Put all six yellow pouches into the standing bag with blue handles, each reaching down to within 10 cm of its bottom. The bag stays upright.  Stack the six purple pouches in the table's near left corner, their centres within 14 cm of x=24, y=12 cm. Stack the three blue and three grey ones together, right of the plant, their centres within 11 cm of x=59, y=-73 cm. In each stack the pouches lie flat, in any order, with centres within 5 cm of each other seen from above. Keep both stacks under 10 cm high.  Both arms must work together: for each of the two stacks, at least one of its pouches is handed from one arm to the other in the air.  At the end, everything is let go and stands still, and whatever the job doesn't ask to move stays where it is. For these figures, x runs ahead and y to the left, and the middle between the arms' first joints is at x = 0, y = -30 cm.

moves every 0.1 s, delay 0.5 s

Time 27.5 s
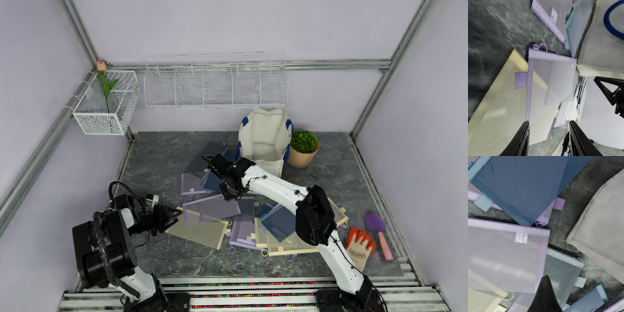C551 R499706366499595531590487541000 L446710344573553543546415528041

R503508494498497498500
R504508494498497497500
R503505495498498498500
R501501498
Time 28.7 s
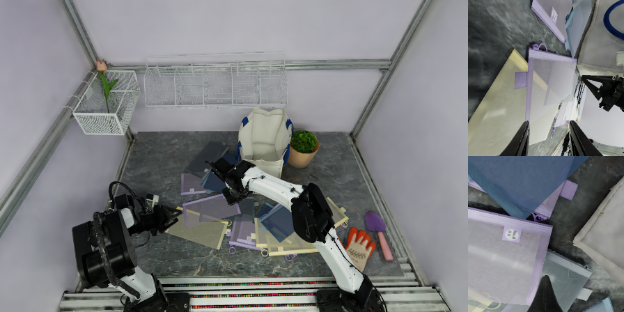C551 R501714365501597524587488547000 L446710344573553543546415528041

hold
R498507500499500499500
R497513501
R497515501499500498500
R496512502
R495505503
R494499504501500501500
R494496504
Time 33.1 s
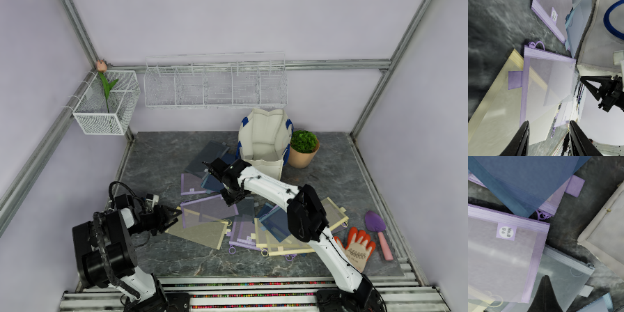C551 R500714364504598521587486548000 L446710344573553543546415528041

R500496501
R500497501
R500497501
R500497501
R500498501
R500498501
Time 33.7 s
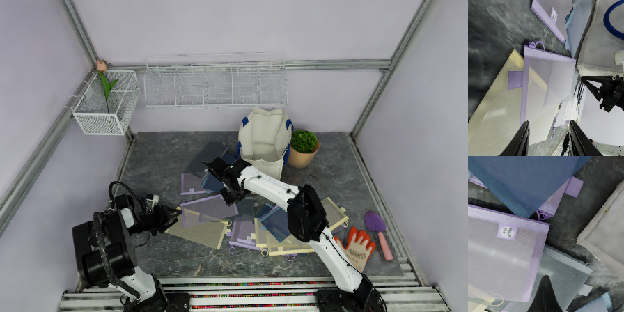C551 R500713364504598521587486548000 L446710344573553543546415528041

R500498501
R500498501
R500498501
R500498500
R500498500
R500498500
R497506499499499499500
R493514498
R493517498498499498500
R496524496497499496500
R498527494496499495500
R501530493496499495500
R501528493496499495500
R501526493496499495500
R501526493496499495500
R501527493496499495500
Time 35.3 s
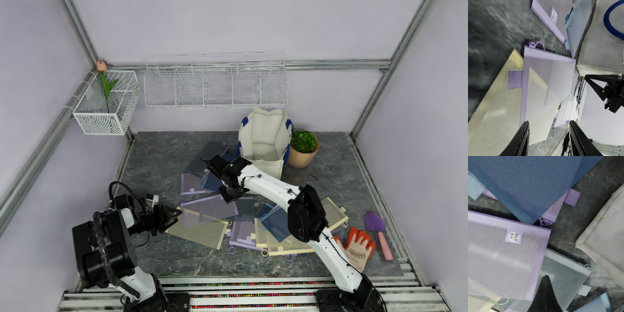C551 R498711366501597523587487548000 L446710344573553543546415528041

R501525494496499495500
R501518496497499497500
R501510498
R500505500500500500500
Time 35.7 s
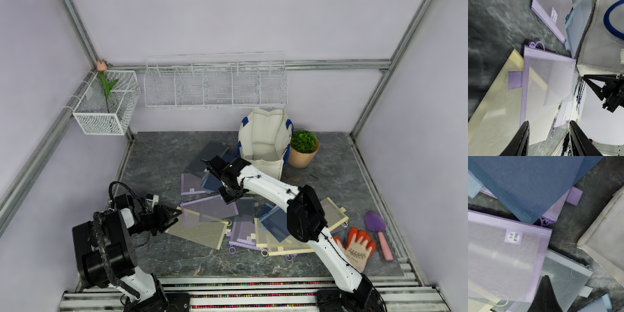C551 R498712365502597522587487548000 L446710344573553543546415528041

R500507499
R500509498
R500509498
R500507498
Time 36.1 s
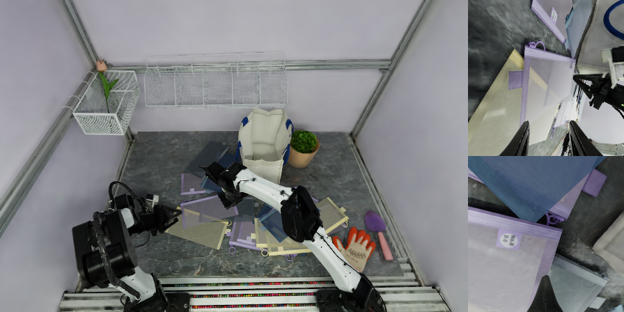C551 R499719364506598519586485549000 L446710344573553543546415528041

R500505498
R500504498
R500504498
R500503498
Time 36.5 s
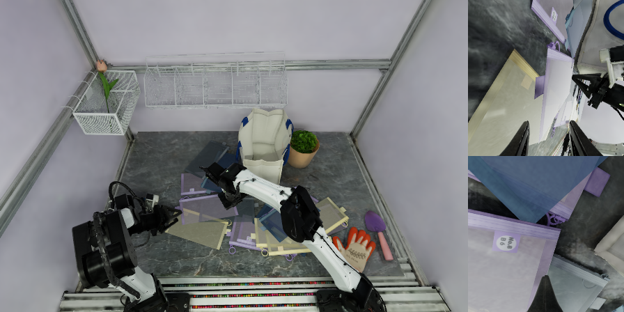C551 R499721364507598519586485549000 L446710344573553543546415528041

R500503498
R500503498
R500502498
R500502498
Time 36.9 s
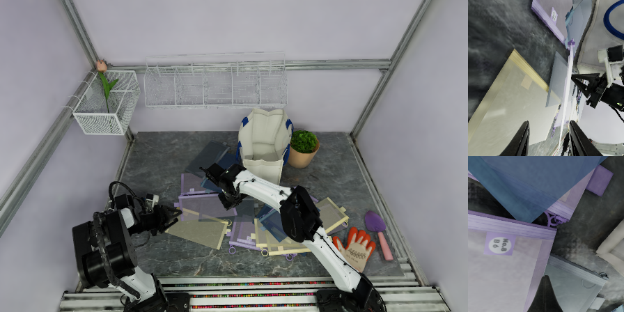C551 R499721364507598519586485549000 L446710344573553543546415528041

R500497498 L494498502
R500491498 L489496503501500501500
R499478498 L480493505501502501500
R498465499 L472495504501503500500
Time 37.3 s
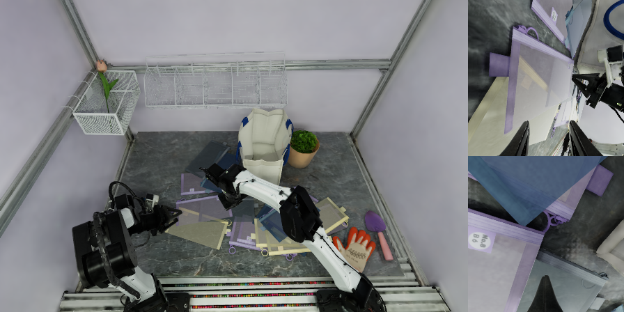C551 R499721364507598519586484549000 L446710344573553543546415528041

R487468498499503508500 L472502500498506499500
R478480495497506514500 L477508494497509498500
R479495491496507514500 L488511488496510497500
R477497491498507514500 L494511485496509497500
R482492496500506511500 L499508485496506498500
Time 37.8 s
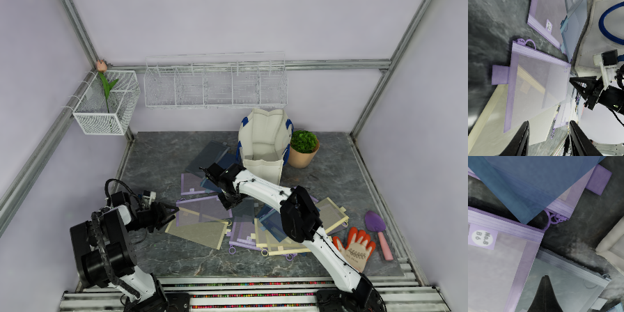C551 R498719363506598519586485549000 L442707347572554544547416525041

R486483501502504509500 L501506488497504498500
R490477506503502508500 L501504491497502498500
R494477507503502506500 L500505493497501498500
R495477507504501506500 L500505494497501498500
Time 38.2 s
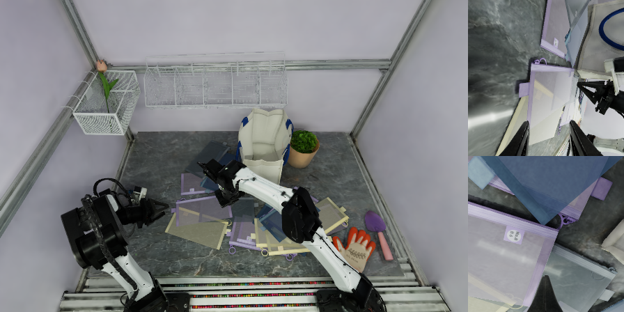C551 R494717362499599516589494546000 L433709349574554540549416522041

R496477507504501505500 L499505495497500498500
R496478507504501505500 L500504495497500499500
R498481505503500504500 L500502497
R499489504 L501501498
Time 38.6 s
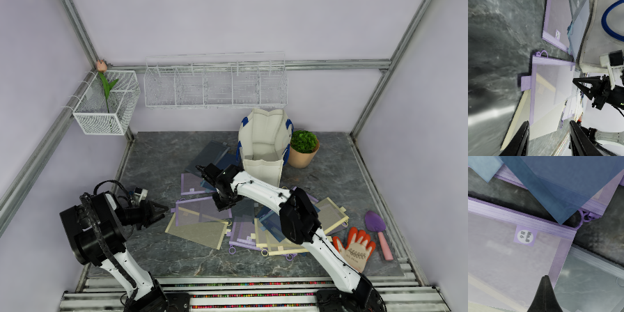C551 R491720359495599514590498543000 L433709347576554537550416520041

R500497502
R501503501
R501505500
R501504499
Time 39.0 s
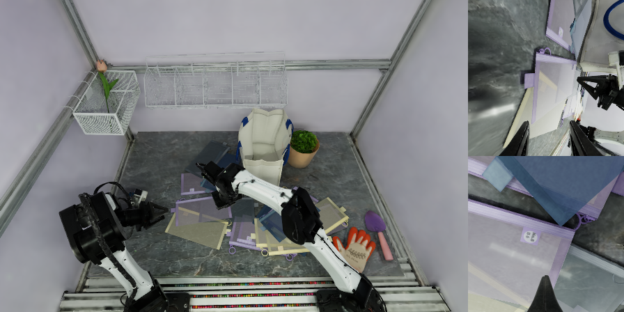C551 R490716360492598516591500542000 L433710346576553536549415522041

R501504500
R501504500
R501504499
R501504499
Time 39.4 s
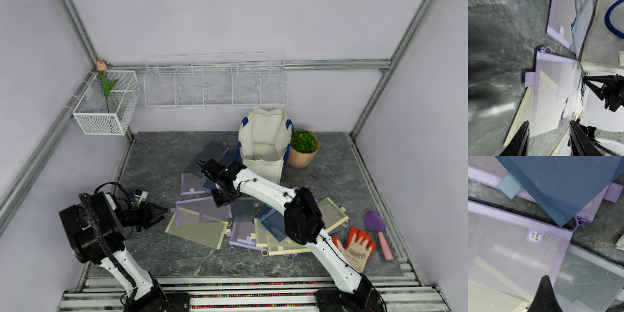C551 R489713361490598518591502542000 L433710346576554536549416522041

R501504499
R501504499
R501504499
R501504499
R501504499
R501503499
R501502500
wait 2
R508505501498502498500
R516507502497503497500
R516513502497503496500
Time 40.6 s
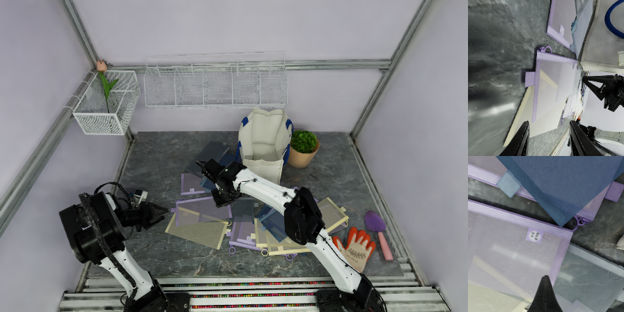C551 R489713361490598517591502542000 L433710346577554536549416522041

R512515501497502496500
R503510500
R500511500499500498500
R499512498
R500512498
R499509498
R499507499
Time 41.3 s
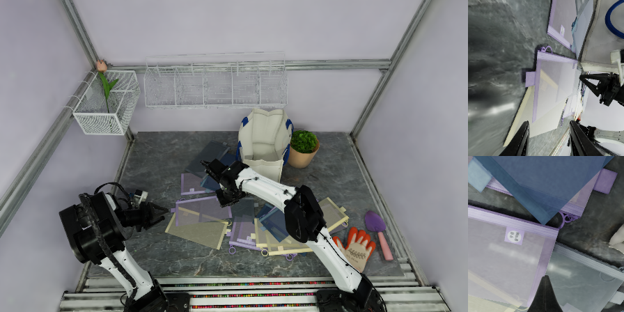C551 R494716362494599515592500540000 L433710346576554536549416523041

R500507498
R500508498
R500508498499500498500
R500508498
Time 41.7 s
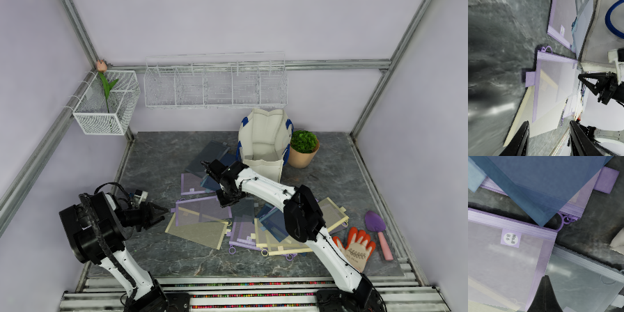C551 R494718362494599514592500540000 L433710346576554536549416523041

R500508498
R499508498499500499500
R499509498
R499511497
R500510496
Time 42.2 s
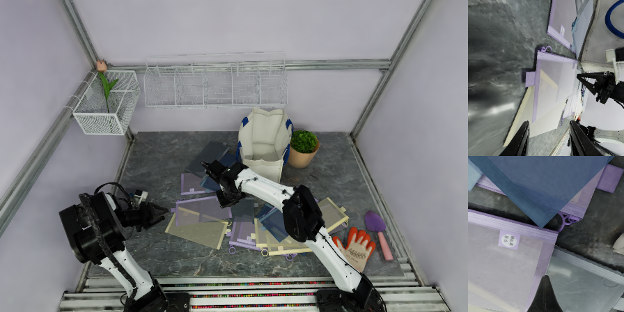C551 R494719362495599514592499540000 L433710346576554536549416523041

R500510496
R500508496
R500507496
R500507496
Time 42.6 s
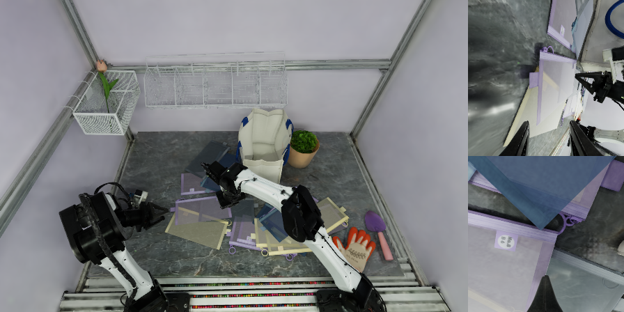C551 R494720362495599514592499540000 L433710346576554536549416523041

R500507496
R500507496
R500506496
R500506496
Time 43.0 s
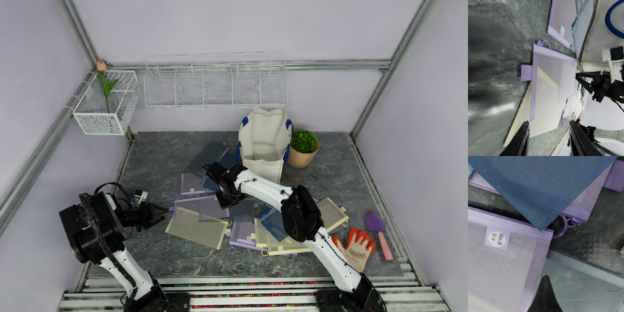C551 R494721362495599514592499540000 L433710346576554536549416523041

R501498497
R501491499
R501478499
R500465500
R501466500
R502472500
R504482499
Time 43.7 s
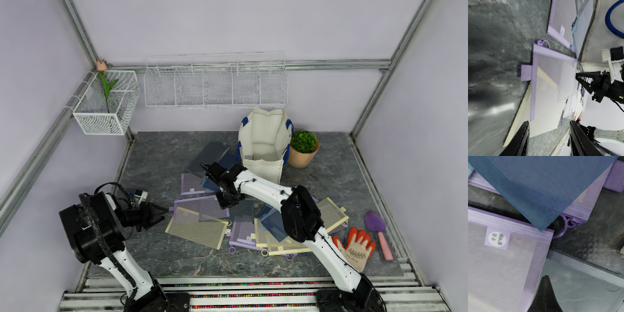C551 R494721362496599514592498540000 L433710346576554536549416523041

R504485500
R501484501
R500484502
R499484503
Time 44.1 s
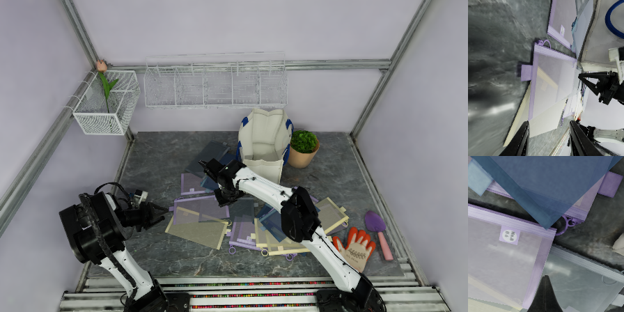C551 R493717362496599513592499540000 L433710346576554536549416523041

R499486503
R499488503
R500491502
R500491502
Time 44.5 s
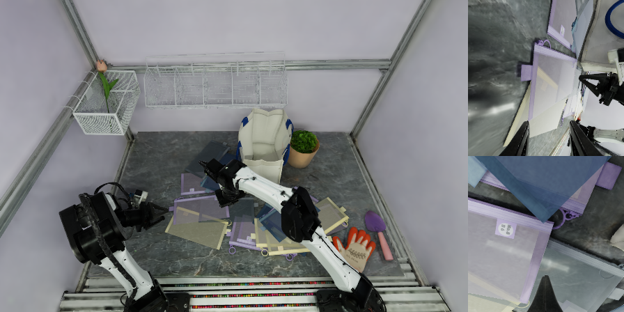C551 R494717361498599512592497540000 L433710346576554536549416523041

R500492502
R500492502
R500493502
R500496501
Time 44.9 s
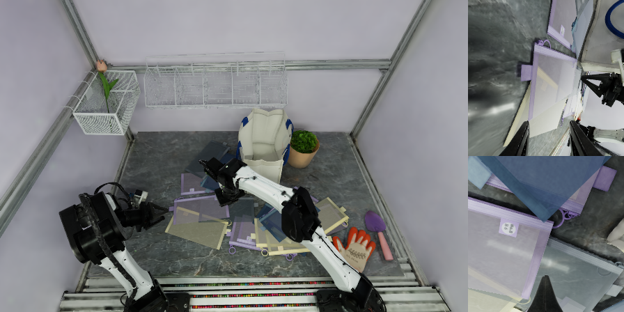C551 R494715361497599512592498540000 L433710346576554536549416523041

hold
R501503500
R501504500
R501504499
